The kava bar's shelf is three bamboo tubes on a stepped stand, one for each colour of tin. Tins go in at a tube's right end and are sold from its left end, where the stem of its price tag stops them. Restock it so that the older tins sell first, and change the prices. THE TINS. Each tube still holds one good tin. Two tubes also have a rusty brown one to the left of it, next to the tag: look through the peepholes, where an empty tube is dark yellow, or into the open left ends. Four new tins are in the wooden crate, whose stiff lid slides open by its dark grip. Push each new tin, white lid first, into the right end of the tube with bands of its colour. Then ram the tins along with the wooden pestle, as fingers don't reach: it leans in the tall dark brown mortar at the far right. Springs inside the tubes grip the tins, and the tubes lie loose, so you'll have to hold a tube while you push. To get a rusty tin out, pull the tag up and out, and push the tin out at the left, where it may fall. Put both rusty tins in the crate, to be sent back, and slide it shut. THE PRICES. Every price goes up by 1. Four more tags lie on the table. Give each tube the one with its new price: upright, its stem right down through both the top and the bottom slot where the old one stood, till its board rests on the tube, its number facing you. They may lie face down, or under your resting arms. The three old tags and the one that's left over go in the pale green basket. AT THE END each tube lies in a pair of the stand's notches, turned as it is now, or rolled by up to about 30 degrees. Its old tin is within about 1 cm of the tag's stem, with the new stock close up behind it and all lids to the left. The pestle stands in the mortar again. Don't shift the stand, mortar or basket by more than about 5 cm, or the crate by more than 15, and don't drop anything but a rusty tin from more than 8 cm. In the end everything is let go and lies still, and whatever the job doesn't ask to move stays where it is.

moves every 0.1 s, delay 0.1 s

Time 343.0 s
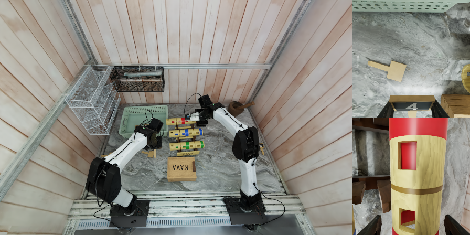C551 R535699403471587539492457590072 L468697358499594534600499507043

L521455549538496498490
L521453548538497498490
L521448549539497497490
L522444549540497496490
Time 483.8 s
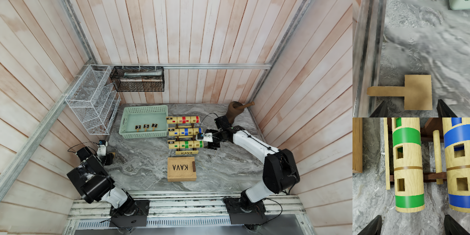C551 R543701362451583527503471596071 L390723351499579561600500502056

L507516496
L507512497
L507509497
L507507497
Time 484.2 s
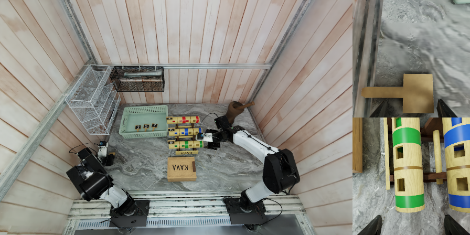C551 R543701362451583527503471596071 L390725351499579561600499502056

L507508496
L508508495
L506507496
L503505497
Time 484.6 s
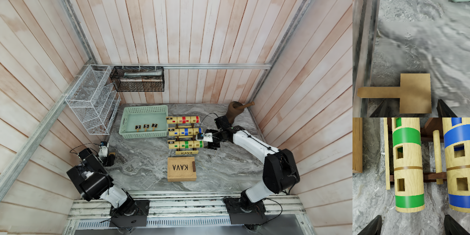C551 R543701362451583527503471596071 L391726351500580561600499501056

L500502498
L500502498
hold
hold
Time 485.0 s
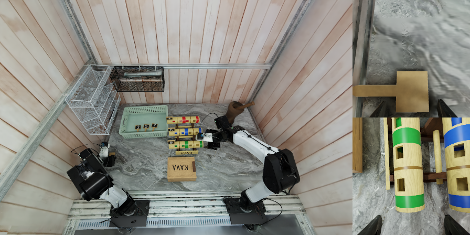C551 R543701362451583527503471596071 L392727350500580560600499501056

hold
hold
L500499501501500500469
L500499501501500500469
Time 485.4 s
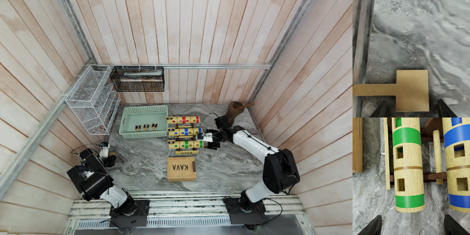C551 R543701362451583527503471596071 L392727350500580559600499501040

L500500501500500499485
L500499501500500499491
L500499500500500499491
L500499500500500499491
R512493495 L500486501
R525486490 L500472500
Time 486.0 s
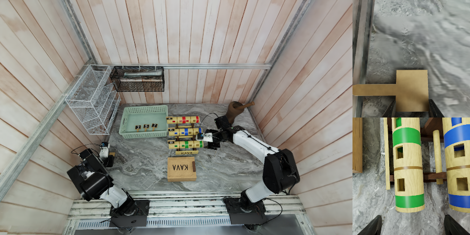C551 R544701362451583527504471596071 L392727350500580559600499501035

R528483487 L500466500
R528481481 L513465497504500500490
R526483476499495501500 L528473492505500498490
R525487475497495501500 L538482488505500496490
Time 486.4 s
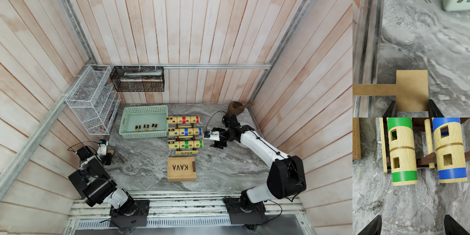C551 R553695361453582531508469595071 L393719350499579561600501500035

R525487475497495501500 L545492486505500493490
R522487475497495501500 L545496487506500493490
R522485476497494501500 L546498488507499493490
R515486480498494501500 L533496493506499495490
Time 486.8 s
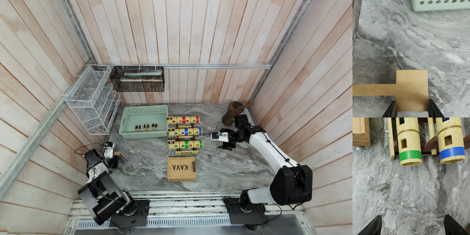C551 R563691356453583530508470595071 L406717345503577564600497499035

R505488486499494502500 L531494496508498496490
R497491491500495502500 L532494496509498496490
R495492494500496502500 L539496492509498495490
R495492495501496502500 L527496494507497496490
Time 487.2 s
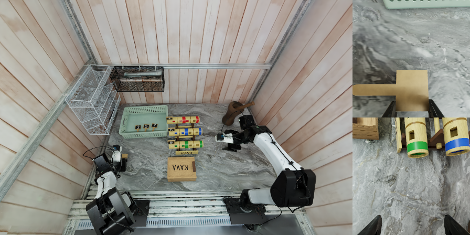C551 R567690353453584528506472596071 L421717341508572569600492496035

R495491496501496502500 L525494496507495497490
R495491497501497502500 L529496495506494496490
R495492498501497502500 L537497493506494496490
R497495498 L524497494505493496490
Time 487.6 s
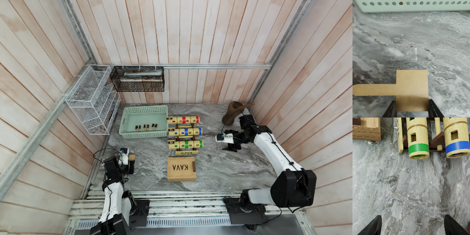C551 R567689353452583527505471596071 L432716340511567573599491493035

R498498498 L518493501502488496490
L516490508499483497490
L523483514501483498490
L508479515503481499490
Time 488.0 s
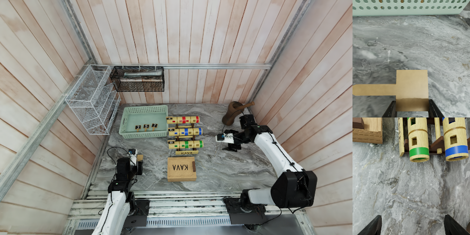C551 R566688352451583527504471596071 L445715339514566574599489491035

L494469526505477501490
L489461535506475502490
L496455542505477502490
L496461534506482501490
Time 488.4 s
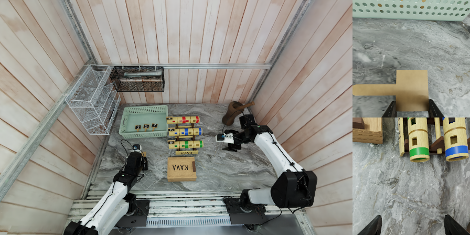C551 R566688352451583527504471596071 L449710344503569572600491504035

L494462532506482502490
L493464530504482503490
L496461535502481504490
L495467527502484503490
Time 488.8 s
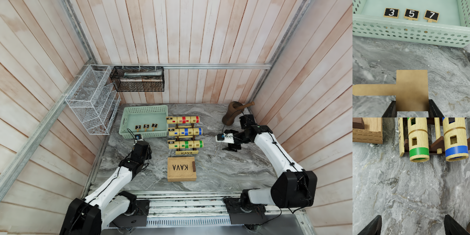C551 R566688352451583527504471596071 L451701355492569572598494517035

L493469523501484503490
L492469523500484504490
L495466529499483505490
L495472522500485504490
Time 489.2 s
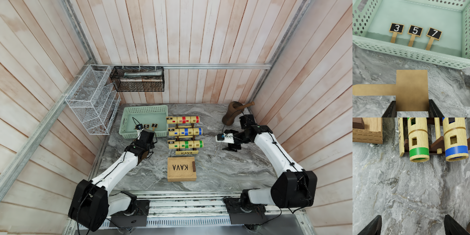C551 R566688352451583527504471596071 L452693365482570569596496528035

L493473519499485505490
L492473519497484506490
L494468526497483506490
L493473519498486506490
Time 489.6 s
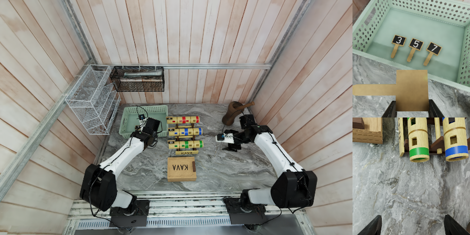C551 R566688352451583527504471596071 L455685375473571565592499539035

L487479517497488506490
L482483520495489506490
L481482530494489506490
L480485523496490505490
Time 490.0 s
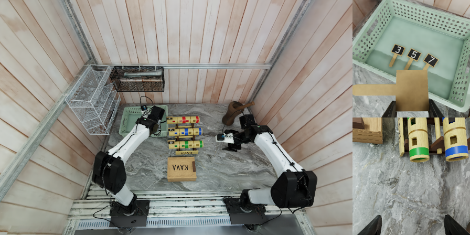C551 R566688352451583527504471596071 L456679385467572561589502546035

L474496519494496504490
L470505518493501503490
L468509527492505501490
L476507523494506500490
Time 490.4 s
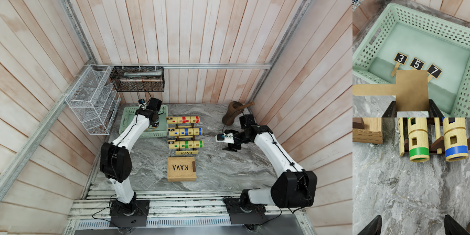C551 R566688352451583527504471596071 L449680395465576554587506548035

L481510522495510499490
L481512523496513497490
L476515529496515496490
L480511525498512497490
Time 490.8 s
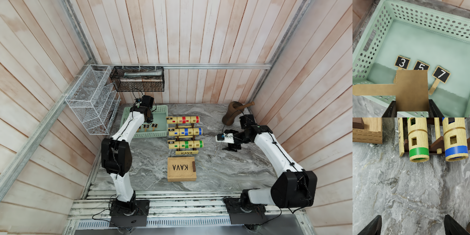C551 R566688352451583527504471596071 L443685400471581551591507540035

L482511526498513497490
L484510527499515496490
L480512533499516496490
L481509525500512497490
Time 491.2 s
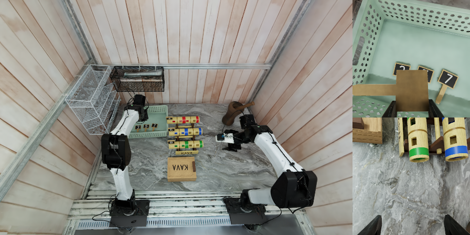C551 R566688352451583527504471596071 L437693406482586549596504528035

L483515522499511498490
L487519520500511498490
L485523523500511497490
L486531519501508498490
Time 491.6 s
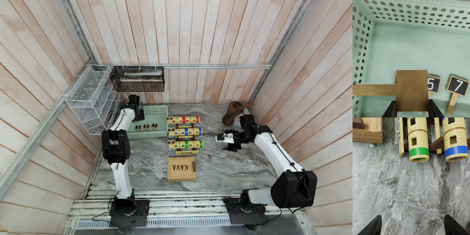C551 R566688352451583527504471596071 L433701412490588546598501518035

L488531515502506499490
L493528511504504500490
L496519508504502500490
L495518507503501501490
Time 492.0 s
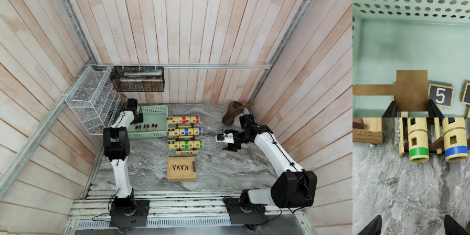C551 R566688352451583527504471596071 L430712414495589545599500512035

L494515508503500501490
L493516506503499501490
L493516504
L493514503
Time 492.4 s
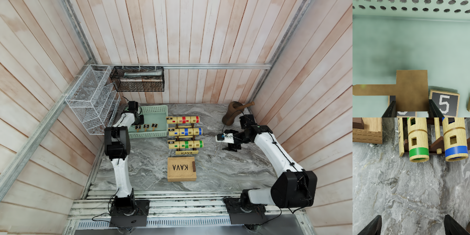C551 R566688352451583527504471596071 L431718415496589546599499511035

L493511503
L493509503
L493510503
L493510503
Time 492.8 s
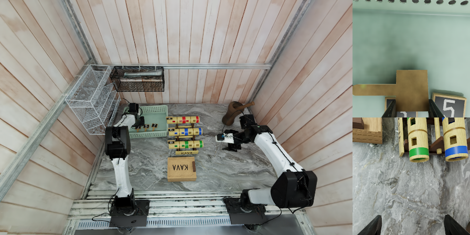C551 R566688352451583527504471596071 L431721416496588546599499511035

L493510502
L493507501
L493504501
L493502501
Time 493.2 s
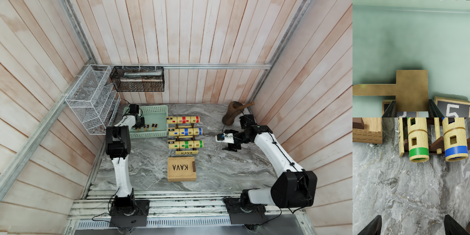C551 R566688352451583527504471596071 L431723416496588547599499511035

L493502501
L493502500
L494502500
L495501500
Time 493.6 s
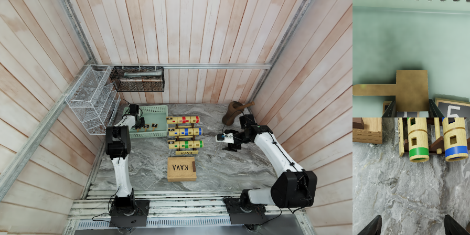C551 R566688352451583527504471596071 L430724416495588547599499511035

L497500500
hold
hold
hold
L499501500500500500528
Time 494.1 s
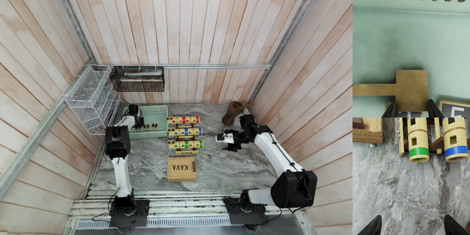C551 R566688352451583527504471596071 L429724416495588547599499512035

L500501500500500500528
L500500500500500500519
hold
hold
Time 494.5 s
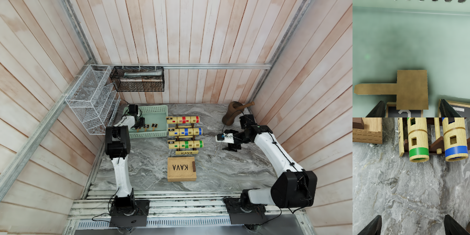C551 R566688352451583527504471596071 L429724416495588548599499512062

hold
L500484499
L500467499
L500451499
L500435502
L500427501
L500423497
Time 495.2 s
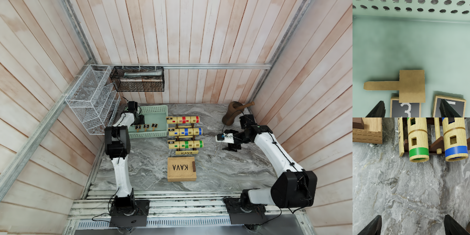C551 R566688352451583527504471596071 L429717417495589546599499512062

L500438494
L501455492
L501472490
L500479492
